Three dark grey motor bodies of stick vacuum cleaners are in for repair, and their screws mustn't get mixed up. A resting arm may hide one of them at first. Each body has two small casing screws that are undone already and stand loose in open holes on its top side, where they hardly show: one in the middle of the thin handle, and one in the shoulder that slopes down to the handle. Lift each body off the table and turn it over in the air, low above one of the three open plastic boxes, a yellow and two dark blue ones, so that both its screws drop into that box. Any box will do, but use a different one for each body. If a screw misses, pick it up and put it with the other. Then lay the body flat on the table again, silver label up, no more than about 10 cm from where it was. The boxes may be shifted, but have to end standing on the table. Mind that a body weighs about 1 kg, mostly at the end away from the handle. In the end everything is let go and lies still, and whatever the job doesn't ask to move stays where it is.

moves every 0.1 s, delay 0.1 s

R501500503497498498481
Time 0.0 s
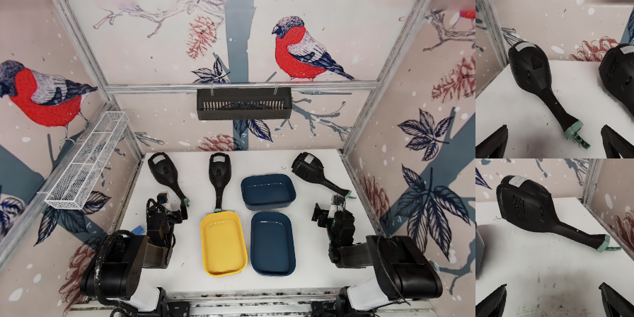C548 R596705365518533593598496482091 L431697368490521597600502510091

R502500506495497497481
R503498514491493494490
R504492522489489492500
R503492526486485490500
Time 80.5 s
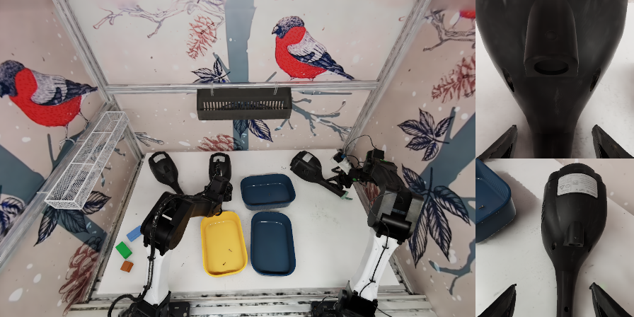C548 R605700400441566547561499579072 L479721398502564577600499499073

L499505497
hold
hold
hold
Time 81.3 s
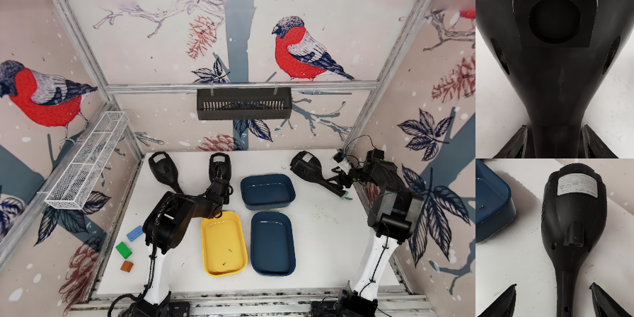C548 R605700400441566547561499579072 L478725396499566575600502499049

L500500501500500500460
L500499501500500499460
L500499501500500499460
hold
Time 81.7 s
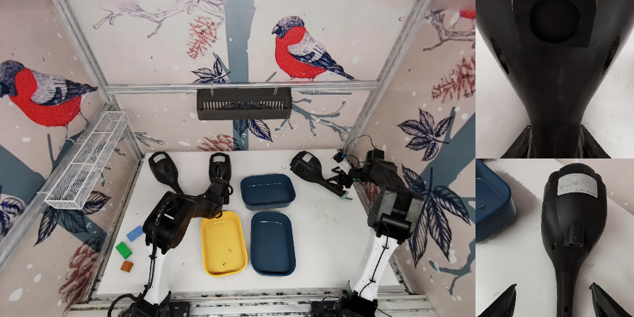C548 R605700400441566547561499579072 L478725396499566575600502499045

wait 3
L500494507501500500490
L498488513503500500490
L497477519505501499490
L495467525507501499490
L493450526509501499490
L492433526512500499490
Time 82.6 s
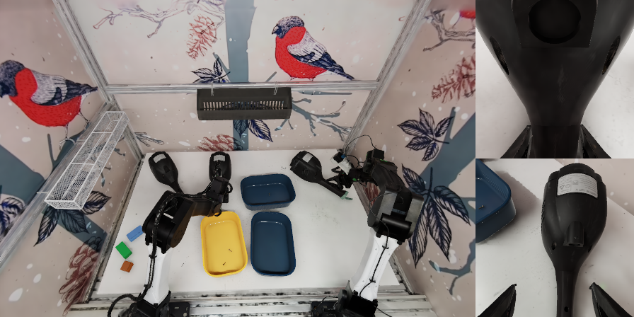C548 R605700400441566547561499579072 L477724398500567574600502498045

L496414516515501498490
L498416514516500498490
L500420516517499496490
L503425522520499495490
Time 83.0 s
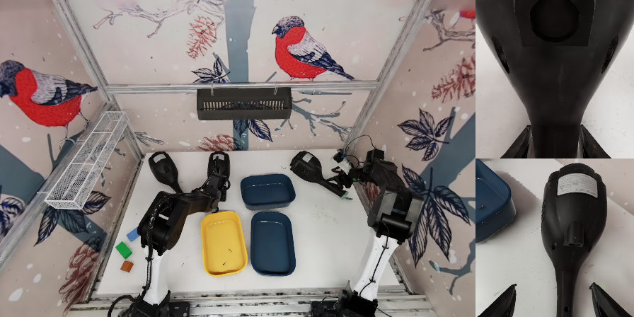C548 R605700400441566547561499579072 L475721396499572569600506495045

L504428526522498494490
L505428526522498494490
L505428526522498494490
L505429527522498493490
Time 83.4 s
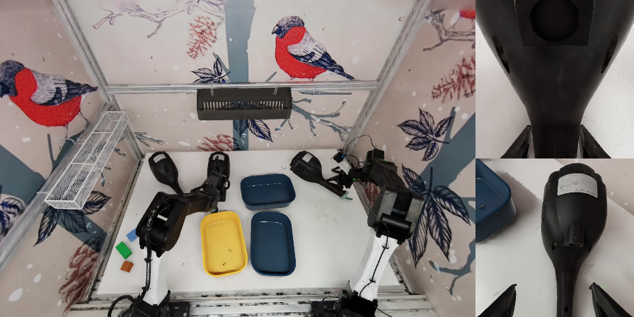C548 R605700400441566547561499579072 L474720395499573569600507494045

L505431528522498493490
L506433529523498492490
L507435531524498492490
L509417524525499491490
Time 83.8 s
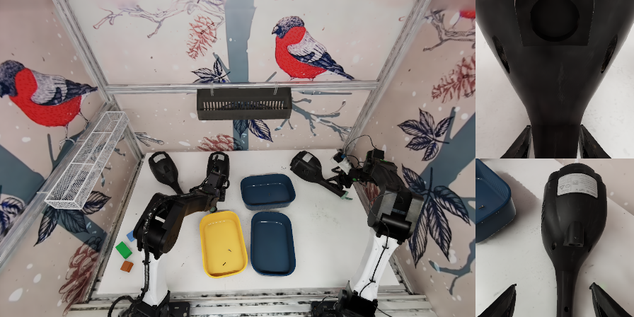C548 R605700400441566547561499579072 L474718394498573568599508493045

L509426523523499492490
L516426509521507493490
L524434497519515495490
L530447487516522497490
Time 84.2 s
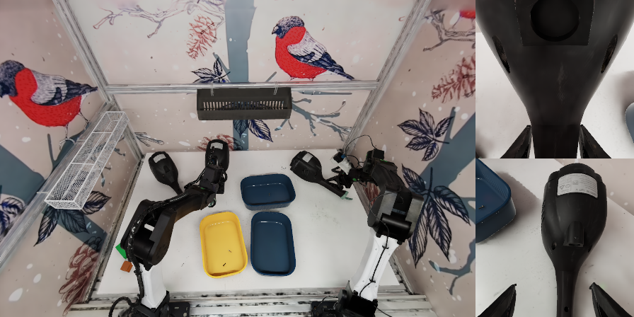C548 R605700400441566547561499579072 L474699396502564577600505493045

L535460480514527497490
L541473478513531498490
L545481479512533499490
L548483481514534498490
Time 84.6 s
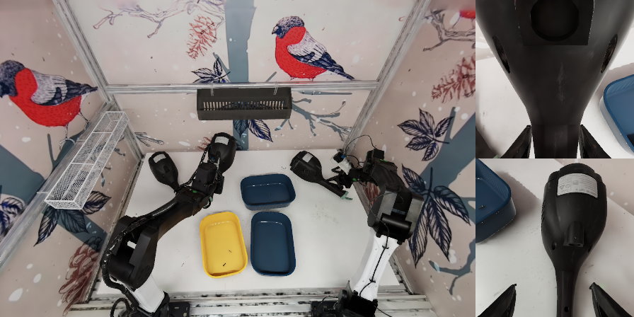C548 R605700400441566547561499579072 L478686388516558580597508475045

L549477483516534497490
L550472483519535495490
L551465484522535494490
L553462485524535492490
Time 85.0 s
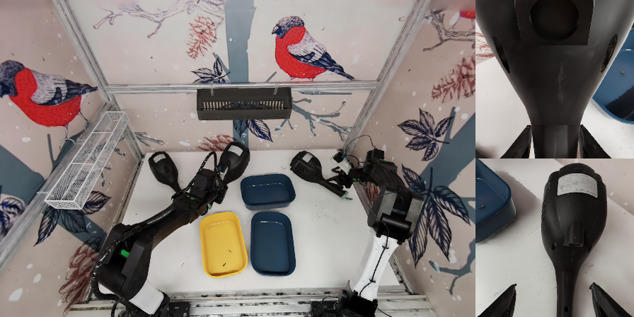C548 R605700400441566547561499579072 L484688380532560574586514451045

L555460485525536491490
L557461484526537490490
L557463482526538489490
L557465479526538489490
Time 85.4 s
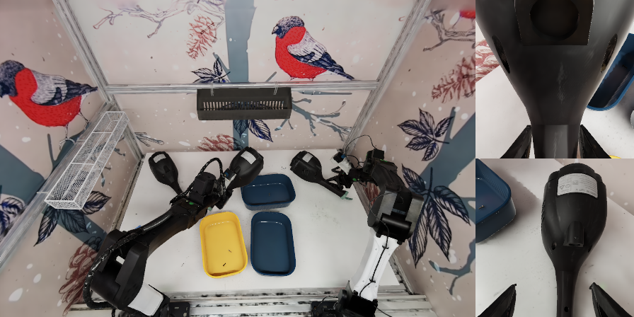C548 R605700400441566547561499579072 L491685374547555569571522434045

L557466476526539488490
L557466473526539488490
L557466471526540487490
L557467469525541486490
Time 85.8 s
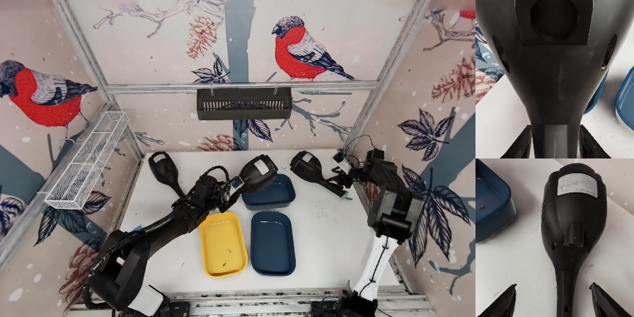C548 R605700400441566547561499579072 L499684369562549562553533422045

L557469467525541486490
L555474465524542486490
L554481462523542486490
L553490459521542487490
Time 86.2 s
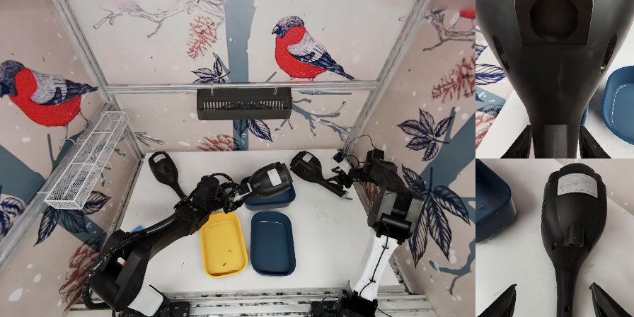C548 R605700400441566547561499579072 L509678364576537553533548419045

L551499458519542488490
L549507456517542489490
L546511454515541490490
L543511453515540490490
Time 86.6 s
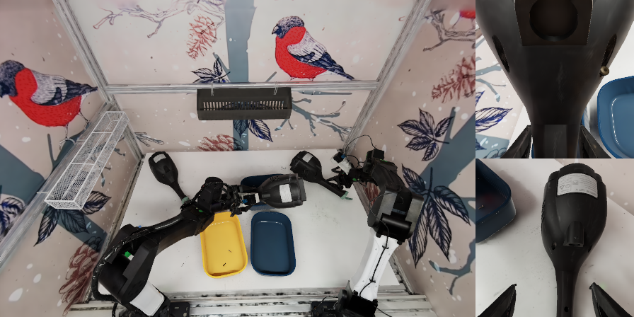C548 R605700400441566547561499579072 L519675359589526538514563424045

L541510452514540490490
L540509452514541489490
L538509452513541489490
L537509452513541489490
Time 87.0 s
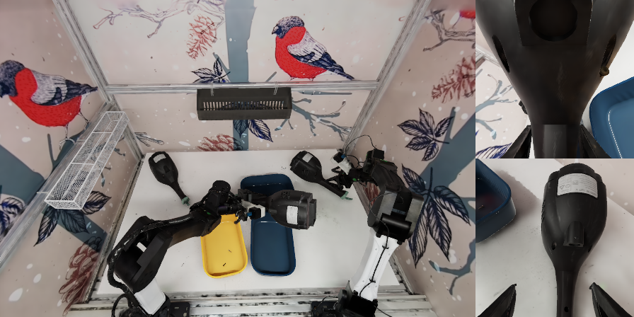C548 R605700400441566547561499579072 L528677352596519520499576435045

L534511451512540489490
L531515451510540490490
L526520452507538492490
L519526456502533495490
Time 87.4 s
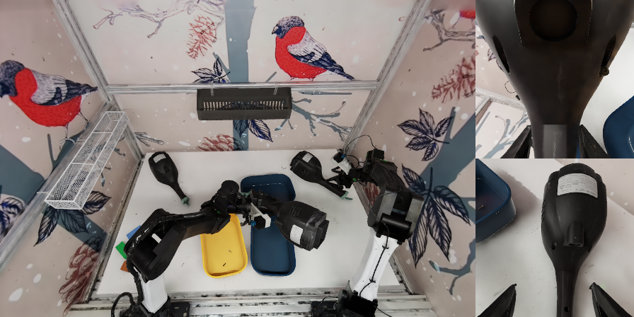C548 R605700400441566547561499579072 L537675346599510503493588452045

L514530460498529498490
L510534465495526501490
L509538469492523504490
L508542471489521506490
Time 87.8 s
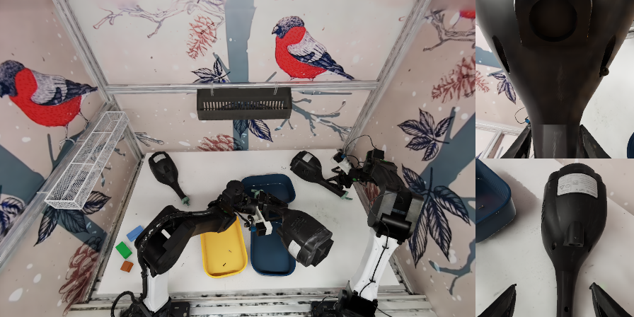C548 R605700400441566547561499579072 L543671339599501483494596473045

L506546475485518508490
L506549476484518510490
L506551477483517511490
L506552477483517511490
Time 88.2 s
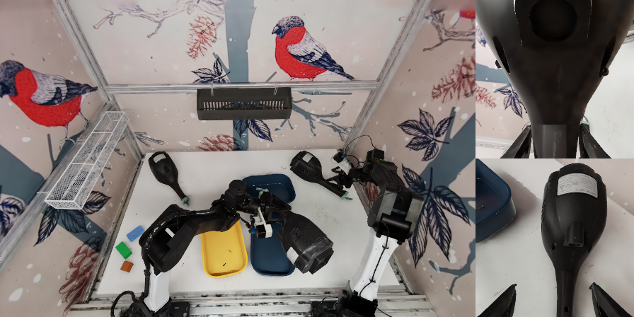C548 R605700400441566547561499579072 L545669337597499475497598482045

L505553479481515512490
L503554481480513513490
L501553483478512515490
L501552485478510515490
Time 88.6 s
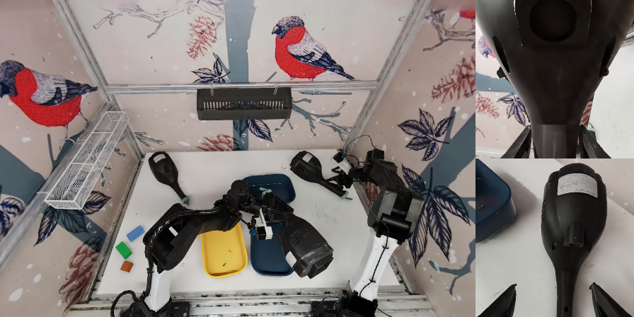C548 R605700400441566547561499579072 L546669335595497470499599487045

L501553486477510516490
L501553487476509516490
L501551488477508516490
L500544490479507514490
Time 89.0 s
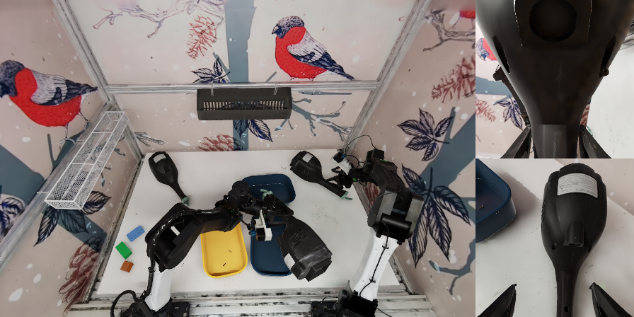C548 R605700400441566547561499579072 L546673333594499467496599485045

L498533492482505512490
L497520495487503508490
L496510495491502505490
L497505495495502503490
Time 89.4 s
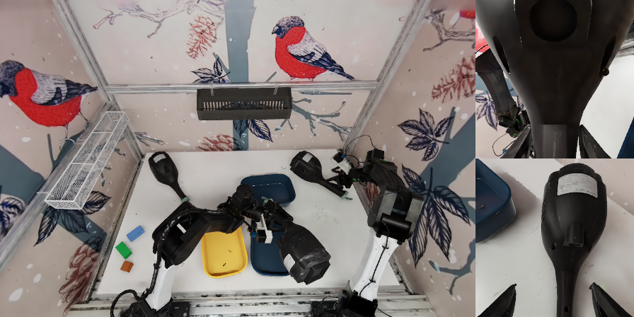C548 R605700400441566547561499579072 L547681332593503464486595472045

L497503496498502501490
L498501497
L498500498
hold
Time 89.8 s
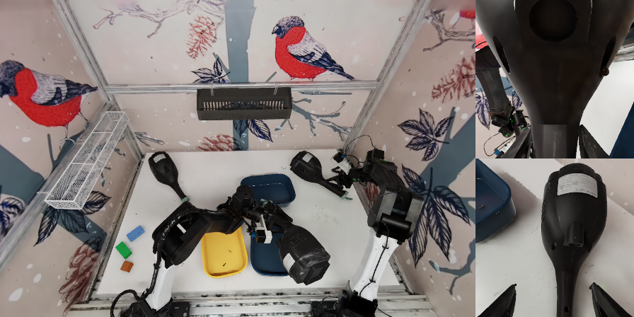C548 R605700400441566547561499579072 L546682331593503462483593468045

hold
L500498501
L500498501
L500498501
L500498501
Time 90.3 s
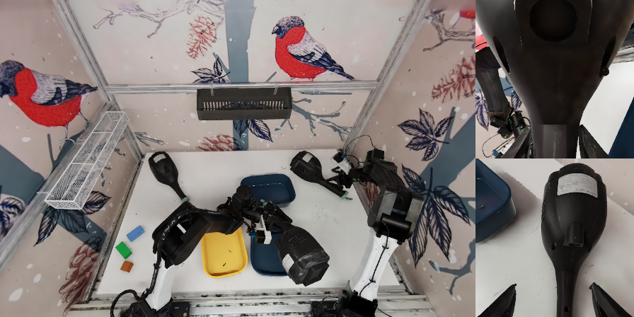C548 R605700400441566547561499579072 L546682331592503462483593467045

hold
hold
hold
hold
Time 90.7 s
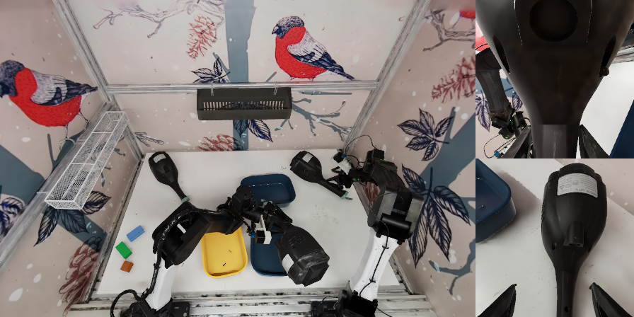C548 R605700400441566547561499579073 L546682331592503462484593468045

L501499500504501498490
L501499499507502496490
L501498499514503492490
L501497499518504489490
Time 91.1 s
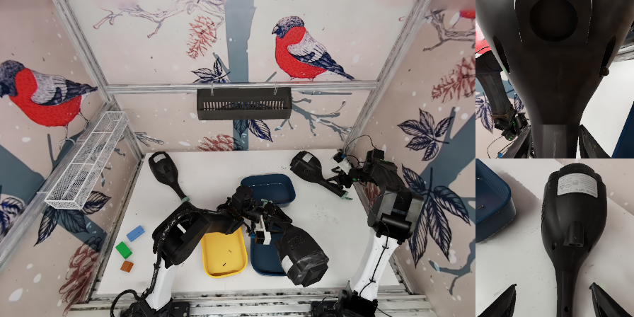C548 R605700400441566547561499579073 L546682330592503461486595472045

L502495498522504487490
L502492498523504486490
L502489499523503486490
L502488501522502486490
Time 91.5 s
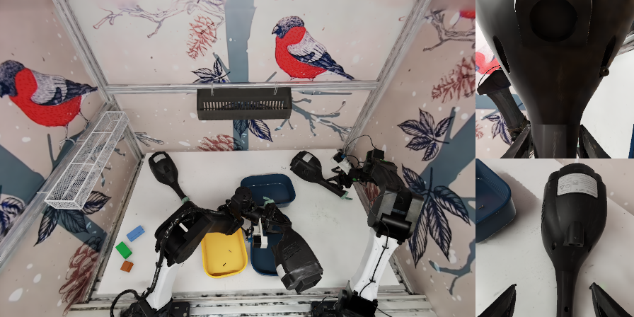C548 R605700400441566547561499579073 L545682329590500457495599490045

L503490502518501489490
L504492504514499491490
L505496507509497494490
L506497509506496496490
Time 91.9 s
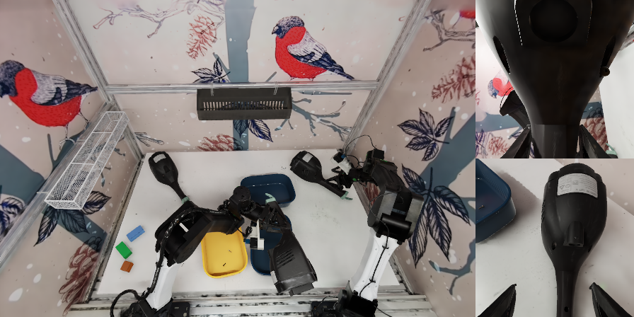C548 R605700400441566547561499579073 L544677326586497449511599513045

L507499510503495498490
L508500511501494499490
L509501512499493500490
L509501513498493501490
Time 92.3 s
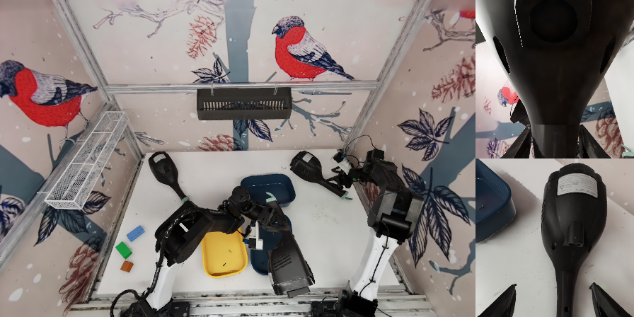C548 R605700400441566547561499579073 L543676324584496446518596521045

L509502513498492501490
L510502514498492501490
L510502514498492501490
L510501514497492501490
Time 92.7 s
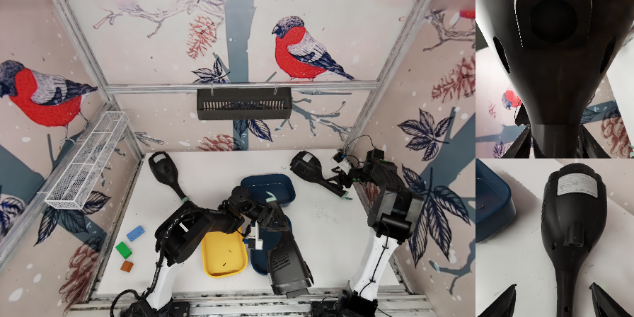C548 R605700400441566547561499579073 L543675324583496445521595525045

L510501514497491501490
L510501514497491501490
L510501514497491501490
L510501514497491501490
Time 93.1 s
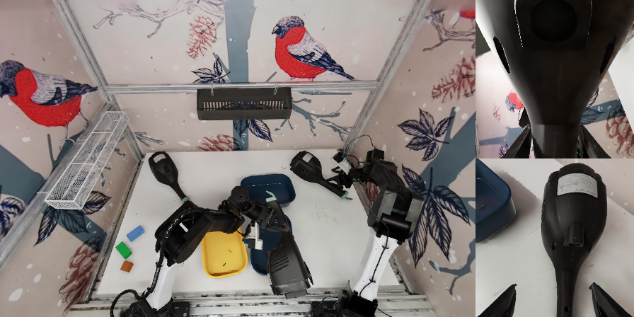C548 R605700400441566547561499579073 L543674324583496444524593528045

L510500514497491501490
L510500514497491501490
L511500514497491501490
L511499514497491501490
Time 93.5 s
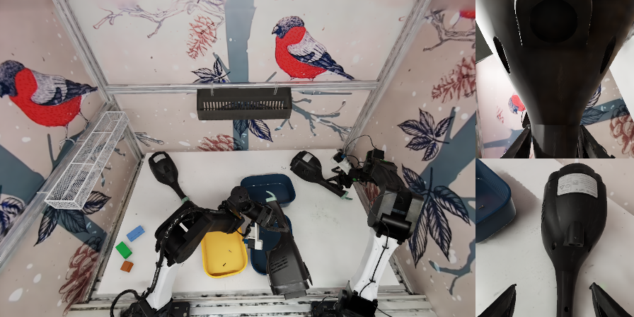C548 R605700400441566547561499579073 L542674323582496443526592531045

L511498514497491501490
L511497514497491501490
L511497514497490500490
L511496514498490500490
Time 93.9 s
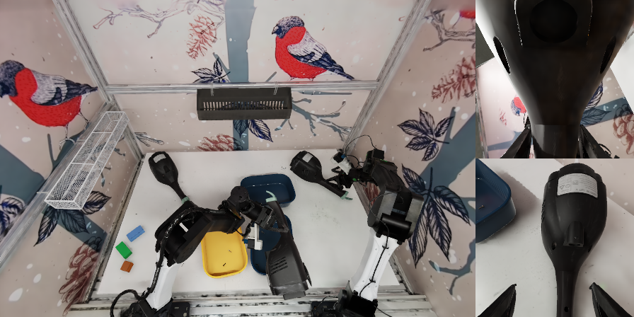C548 R605700400441566547561499579073 L542674323581496442528590533045

L511495514498490500490
L511495514498491500490
L511494514497491500490
L511493514497491500490
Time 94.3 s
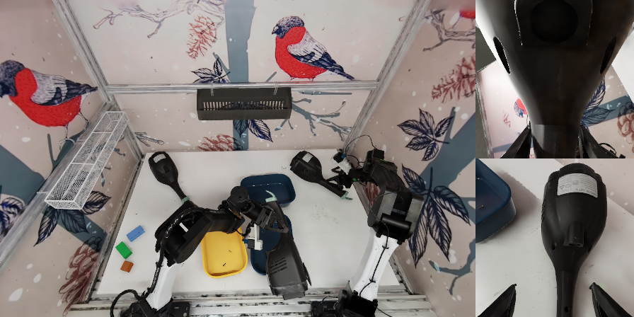C548 R605700400441566547561499579073 L542674323581496442530588536045

L511493514497490500490
L511493514497490500490
L511493514498490500490
L511492514498490499490
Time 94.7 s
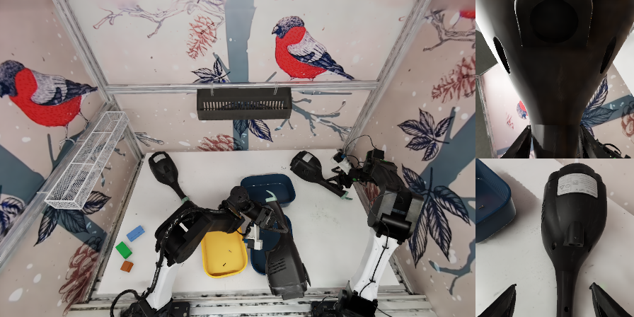C548 R605700400441566547561499579073 L542673322580496441532586539045

L511490513498490499490
L510488513499490498490
L510487513500490497490
L510484512502490496490
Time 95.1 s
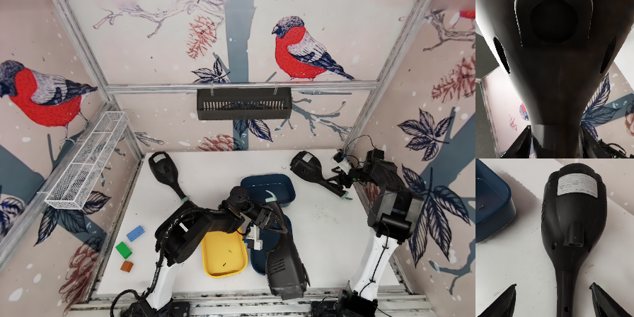C548 R605700400441566547561499579073 L541673322580496440535584541045

L510481511504490494490
L509477510505490493490
L508472509507490491490
L508468509509490490490
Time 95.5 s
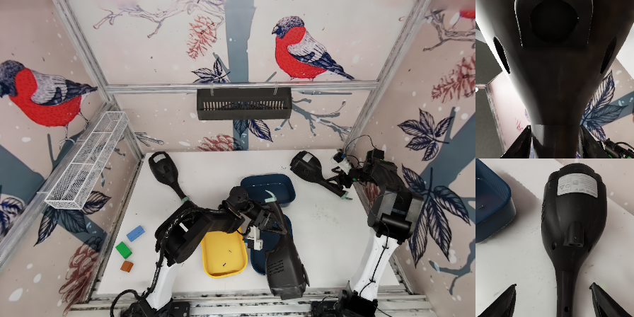C548 R605700400441566547561499579073 L541673322579496439539580546045

L508466508508490490490
L508467509507490490490
L510471510503490493490
L511476512501489495490
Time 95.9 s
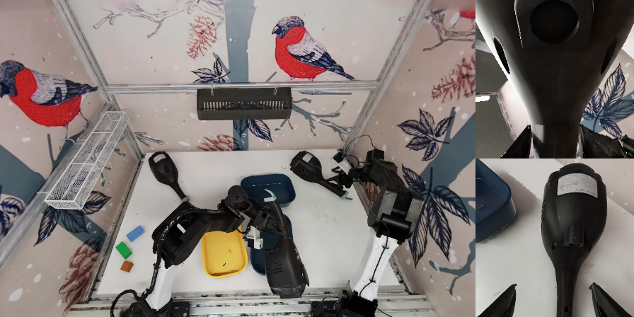C548 R605700400441566547561499579073 L540669320578497437546571553045

L511477513499489496490
L512478513498488497490
L512478514496488497490
L512478514496488497490
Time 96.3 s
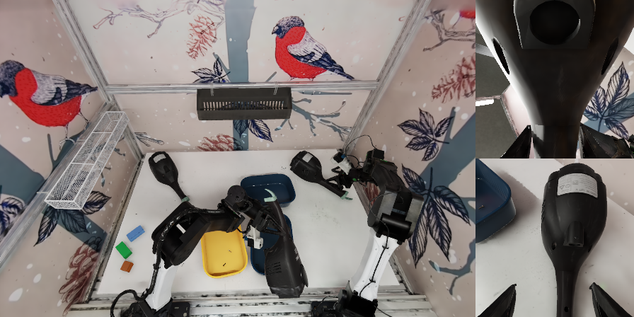C548 R605700400441566547561499579073 L540669320577497436548568555045

L512481515495488498490
L512486516494488499490
L512492516493488500490
L511497516493489500490
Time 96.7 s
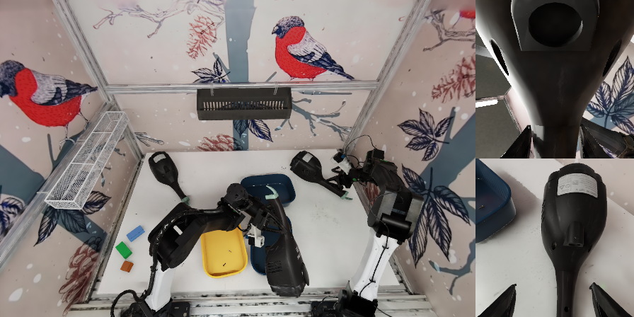C548 R605700400441566547561499579073 L540664320578496437549566557045

L510499514494490500490
L507499511496492500490
L505500508497494500490
L503500504499497499490
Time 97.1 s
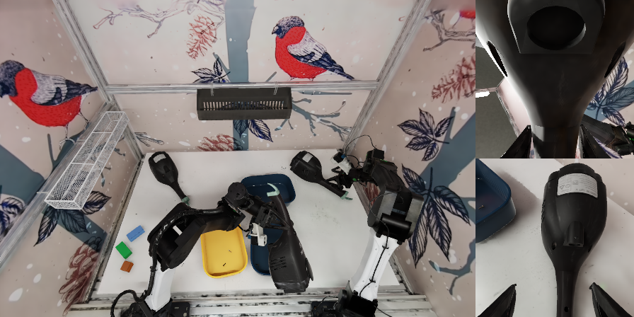C548 R605700400441566547561499579073 L542664323583494444544570557045

hold
L499500498
L498501497502502499490
L498501497
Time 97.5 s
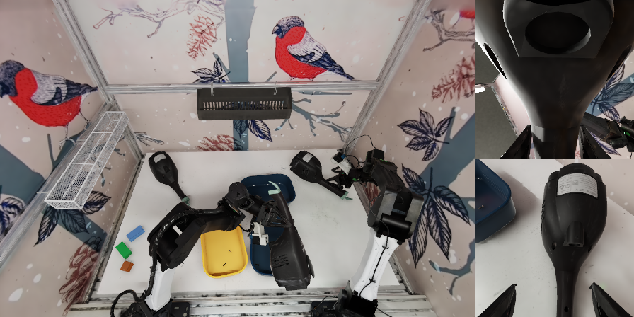C548 R605700400441566547561499579073 L543663324584493447542571557045

L498502497
L498502497
L498503497
L499504498
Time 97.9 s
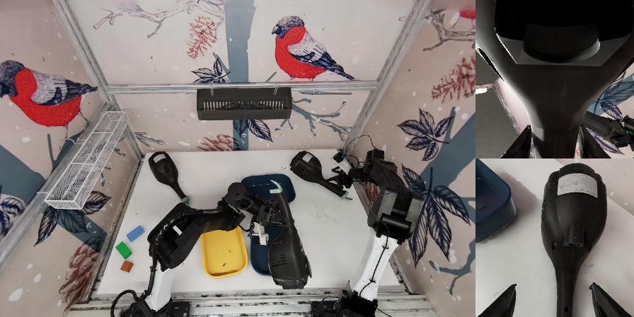C548 R605700400441566547561499579073 L543663324584493447543569558045

L499504498
L499504499
L500504499
L500503500
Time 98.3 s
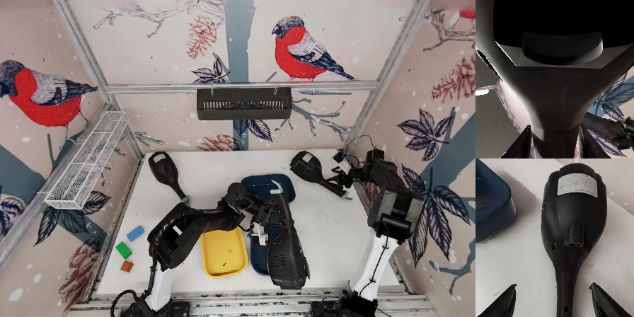C548 R605700400441566547561499579073 L543663323583493445544569558044

L500503501
L501503501
L501502502496499503490
L502501503492499506490
L504503506486499510490
L505503508481498513490
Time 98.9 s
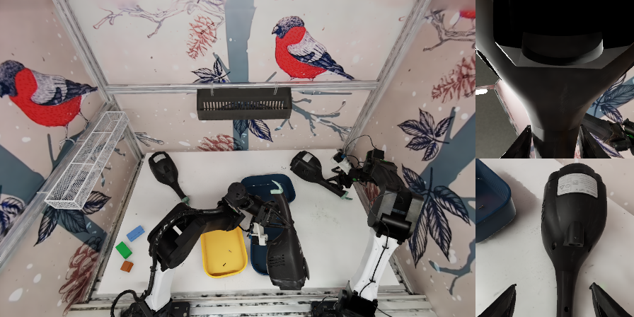C548 R605700400441566547561499579073 L543663323583493445542571556044

L506506509478497515490
L506510511476497516490
L507515513474496517490
L507521513473495518490
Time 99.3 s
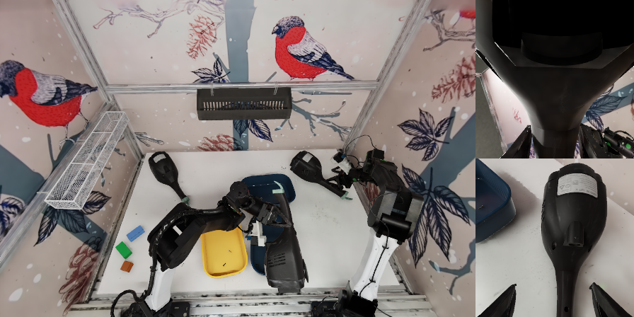C548 R605700400441566547561499579073 L543665324584495446533584543044

L507528514472494519490
L506534514471494520490
L504534514470494520490
L501534513469494520490
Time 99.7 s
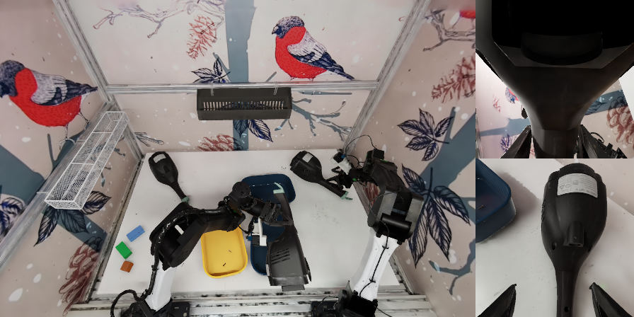C548 R605700400441566547561499579073 L545669327587495451519595526044

L496529513468492519490
L492523513469491518490
L488516516470490517490
L484508519471489515490
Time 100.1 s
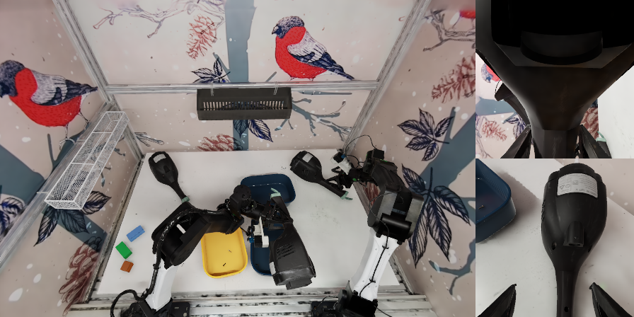C548 R605700400441566547561499579073 L546677330592499461502600501044

L481497519473488512490
L478487517476487509490
L476477514479488506490
L476470512481489503490
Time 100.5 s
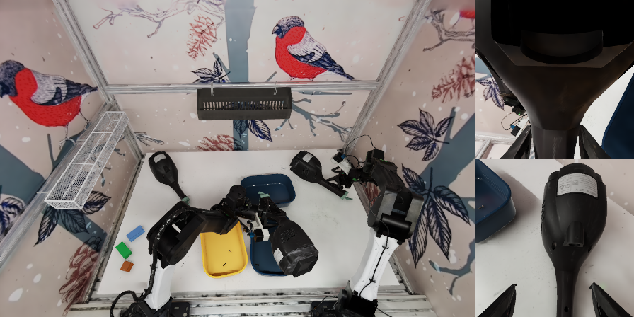C548 R605700400441566547561499579073 L542684340598506481488595473044

L476469511482490501490
L476469511482490500490
L476470511483490499490
L477467512485490498490
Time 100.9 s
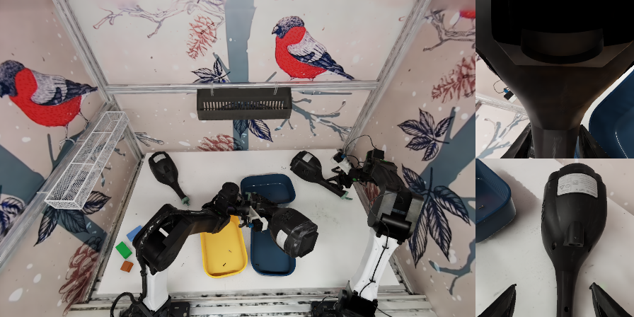C548 R605700400441566547561499579073 L535683348599514500488586450044

L477464512487490496490
L478461512489490494490
L478458512491490492490
L480455512492490491490
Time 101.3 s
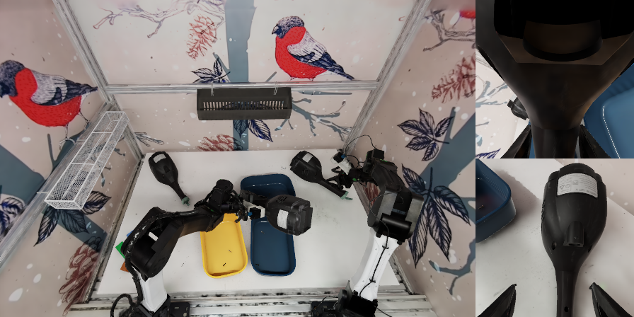C548 R605700400441566547561499579073 L527686356595525519496570429044

L481452513495490489490
L482449514497490488490
L483447516499490487490
L485440517502491485490
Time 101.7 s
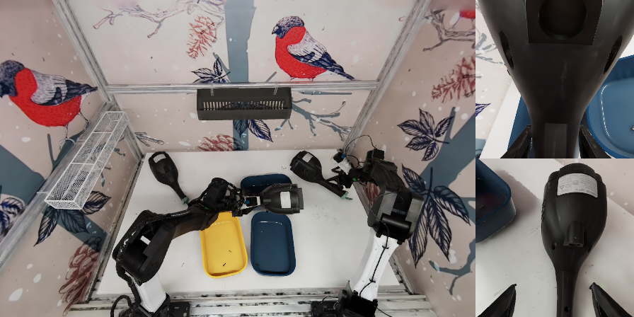C548 R605700400441566547561499579073 L518691363586538535511552415044

L488434520506491484490
L499427513513499482490
L509422508520506482490
L518416503525512481490
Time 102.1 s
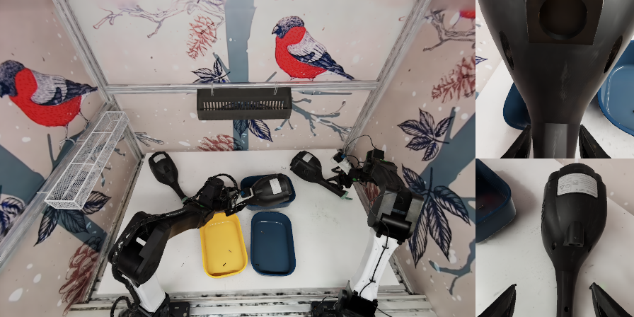C548 R605700400441566547561499579073 L508696368573550545530536412044

L522412502529515480490
L524409502530516480490
L525408502531517479490
L525410502531517480490
